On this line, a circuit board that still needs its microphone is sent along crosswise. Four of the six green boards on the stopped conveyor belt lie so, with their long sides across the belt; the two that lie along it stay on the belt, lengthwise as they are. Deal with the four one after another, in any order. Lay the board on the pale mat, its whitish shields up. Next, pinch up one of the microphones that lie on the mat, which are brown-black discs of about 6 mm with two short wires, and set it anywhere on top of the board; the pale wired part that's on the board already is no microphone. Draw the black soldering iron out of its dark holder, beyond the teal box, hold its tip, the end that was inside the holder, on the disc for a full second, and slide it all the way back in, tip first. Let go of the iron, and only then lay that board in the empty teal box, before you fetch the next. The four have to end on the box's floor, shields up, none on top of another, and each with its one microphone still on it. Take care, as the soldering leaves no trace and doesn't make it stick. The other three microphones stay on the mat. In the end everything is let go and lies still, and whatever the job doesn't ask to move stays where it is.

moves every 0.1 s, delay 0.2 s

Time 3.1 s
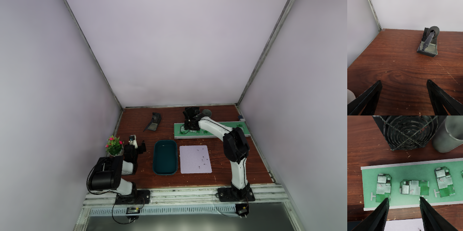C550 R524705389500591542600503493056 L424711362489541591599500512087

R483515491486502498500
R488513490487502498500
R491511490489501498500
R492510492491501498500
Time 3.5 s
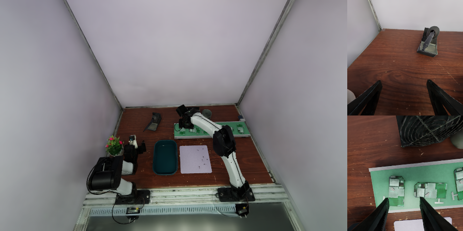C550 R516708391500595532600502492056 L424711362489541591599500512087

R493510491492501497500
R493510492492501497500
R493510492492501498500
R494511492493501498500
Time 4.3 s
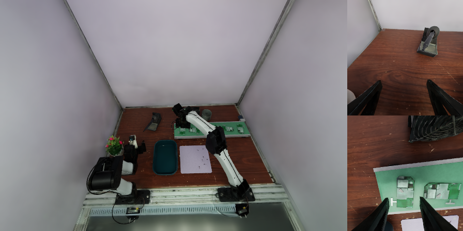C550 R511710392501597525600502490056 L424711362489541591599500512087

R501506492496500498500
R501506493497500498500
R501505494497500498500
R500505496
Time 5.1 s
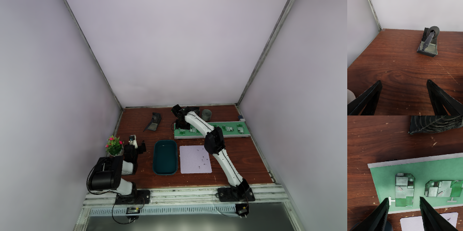C550 R511712389503598520600499490056 L424711362489541591599500512087

R500498501
R500498501
R500498501
R500498501
R500498501
R500498501
R500498501
R500502504501502501500
R500505506501503501500
R501506505501503500500
R502509505500503500500
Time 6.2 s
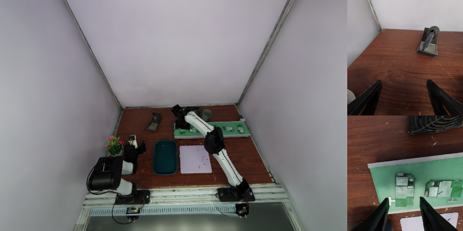C550 R511712390503598521599500490056 L424711362489541591599500512087

R502512505500503500500
R503513505500503499500
R503516504
R503518502
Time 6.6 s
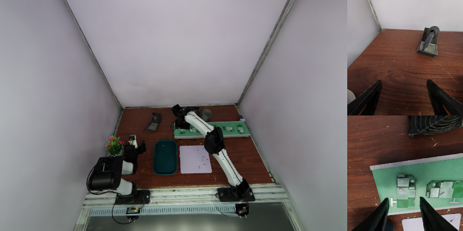C550 R510712391502597522599501488056 L424711362489541591599500512087

R504518502
R505517502
R505514502
R505513502
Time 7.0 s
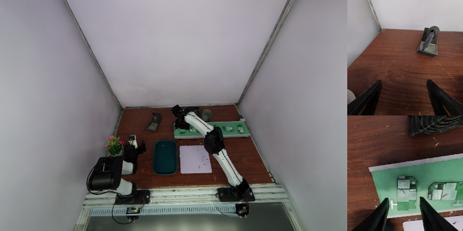C550 R510713391501597523599501487056 L424711362489541591599500512087

R505511502
R504510502
R503509502
R503507501
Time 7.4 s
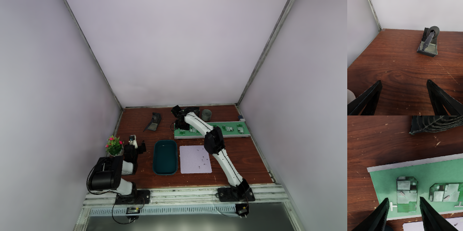C550 R510715391502598522599501487056 L424711362489541591599500512087

R502503501
hold
R501498501
R501498501
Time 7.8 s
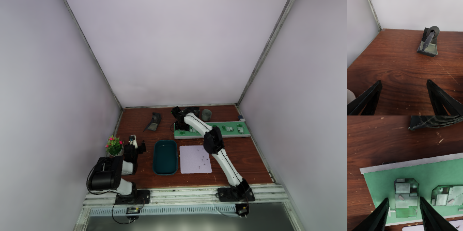C550 R510717391503598521599499487056 L424711362489541591599500512087

R501498501
R500498501
R500498500
R500498500
hold
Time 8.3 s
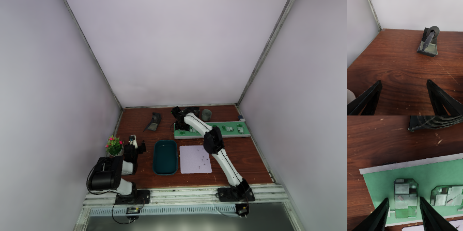C550 R510717391504598522599499487056 L424711362489541591599500512087

R499498500
hold
R500498500500500501495
R500498500500500501495
R500498500500500501495
R499498499500500501495
R499498499500500501495
R499498499500500501495
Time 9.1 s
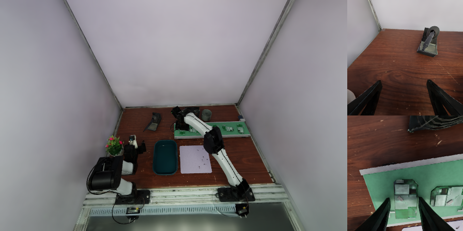C550 R511717391504598522599499487049 L424711362489541591599500512087

R500498498500500500495
R500498498500500500495
R501498498499500500495
R501498498499500500495
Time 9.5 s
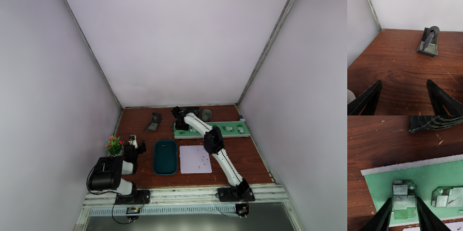C550 R510717392503597522599500487044 L424711362489541591599500512087

R501498498499500500495
R501489497499499500508 L500489500499503500500
R501479496 L500479500497505501500
R502467484500497500500 L502458502495511501500
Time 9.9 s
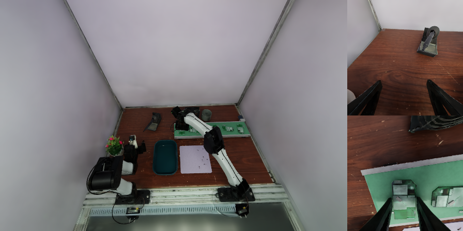C550 R510717391503598522599500487043 L425711361489541590599500512087

R501458473502496501500 L502445506492515502500
R504465462502495501500 L508459511487518502500
R499472459504495502500 L516484513482519502500
R494484464505495503500 L521507513478519502500
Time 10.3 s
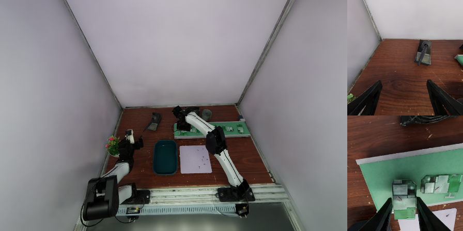C550 R515710383506598517599496488043 L423688366497536593600502503087

R493494467505496503500 L522515518480517502500
R494497469505497503500 L523510527486516502500
R495496470505497504500 L523506532490515502500
R495492470506497504500 L523509534492516501500
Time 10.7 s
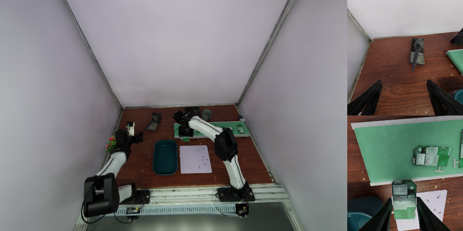C550 R517708367506598517600495493044 L428690373510553584599501487087

R494491469506497504500 L522511535493516502500
R495492469506498504500 L521512534494516502500
R495498468505498503500 L519517528495515502500
R497503467505498503500 L517519522495514501500
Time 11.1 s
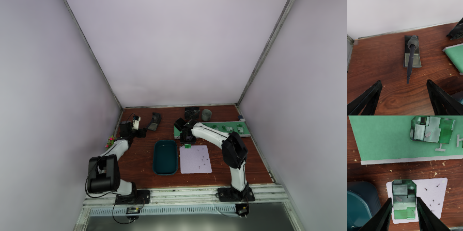C550 R518707354504598518600497497044 L434695385521561576596500474087

R497506469505498503500 L514521517496513501500
R497513472505498502500 L511513511498510501500
R495516478505498503500 L508503506500507500500
R495518483505498503500 L506495504501505500500
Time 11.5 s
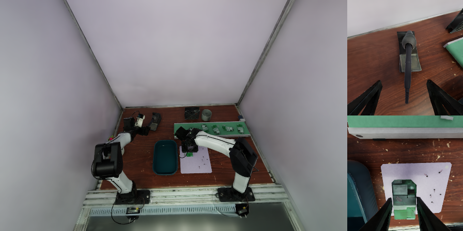C550 R520710340503598518600497501044 L437703390528566570593499464087

R494513491505499503500 L505494505502504500500
R492510497506499504500 L504494505502503500500
R490508500506499504500 L504495504
R492509500505499503500 L503496504
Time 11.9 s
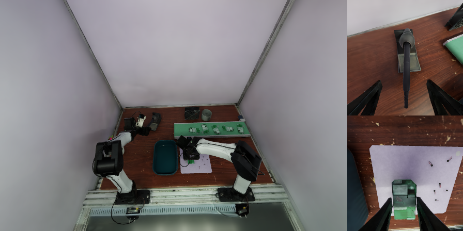C550 R521716333503598518600497503044 L437703390529566569592499462087

R492506501504499502500 L502498502
R493506504504500502500
R493506505504500502500
R494506504504500501500
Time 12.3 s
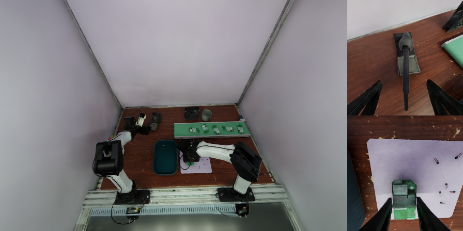C550 R521719331501598519600498503044 L438702391531565570592500460087

R495507504503500501500
R495508504503499500500
R496509504
R496509504
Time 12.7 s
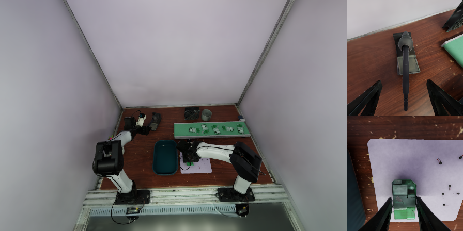C550 R520720331500598520600499503044 L438702391531565570592500460087

R496509504
R497510503
R498510503
R498509502
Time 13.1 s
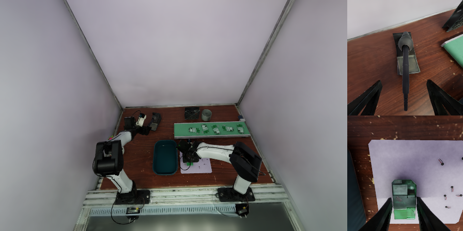C550 R520721332499598521600501503044 L438702391531565570592500460087

R498508503
R498508503
R498508502
R498507502
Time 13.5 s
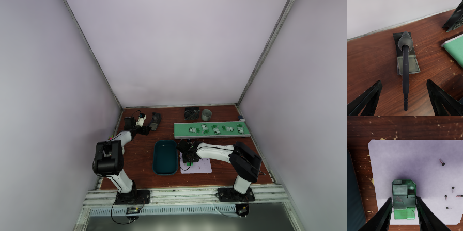C550 R520722332499598521600500502044 L438702391531565570592500460087

R498503502
R498500502
hold
hold
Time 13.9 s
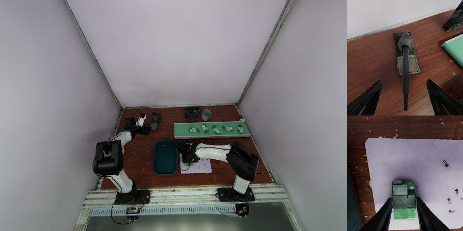C550 R520723332500598522600499503044 L438702391531565570592500460087

hold
R499499500500500501514
R499499500500500501507
hold
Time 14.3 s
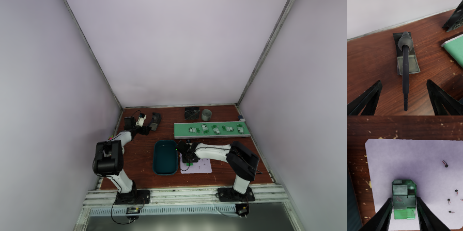C550 R520723332501597522600499503048 L438702391531565570592500460087

hold
hold
hold
hold
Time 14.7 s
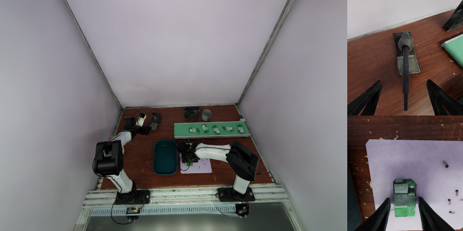C550 R519723333500597523600499503051 L438702391531565570592500460087

R504489500
R508478500498500501500
R523478500495500501500
R533479501493499503500
R539486501492500503500
R537495496491498502500
R529502492491497501500
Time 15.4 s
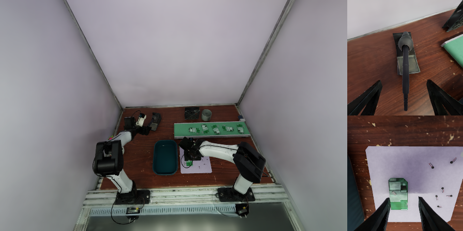C550 R527717335498598520600502501051 L438702391531565570592500460087

R522504492492496501500
R518504493493497502500
R514502494494497502500
R513501495496498502500
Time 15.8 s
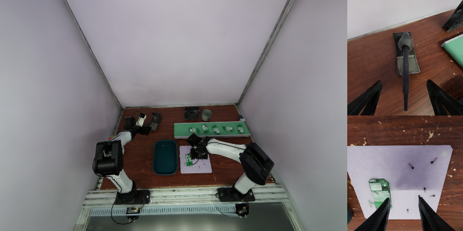C550 R535719334498599512600501502051 L438702391531565570592500460087

R510500495496498502500
R510500495497499502500
R510500497497499503500
R510500496497499502500
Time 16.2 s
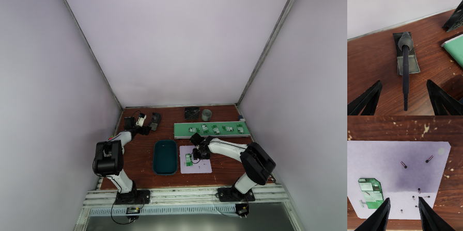C550 R538720334498600509600502503051 L438702391531565570592500460087

R506499497498499502500
R503498498
R501498497
R502498497
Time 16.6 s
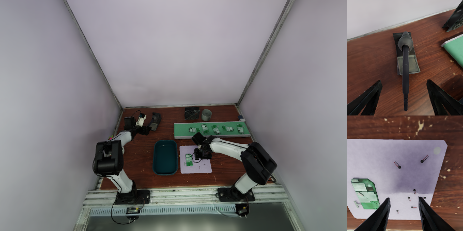C550 R540721334497600507600502504051 L438702391531565570592500460087

R502498497
R502498497
R501497499
R500498499
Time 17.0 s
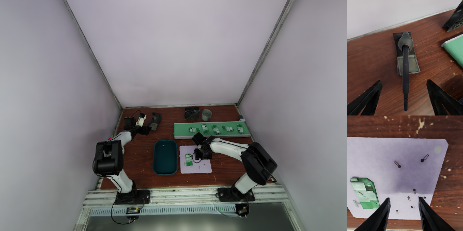C550 R541721333497600506600503504051 L438702391531565570592500460087

hold
hold
hold
hold
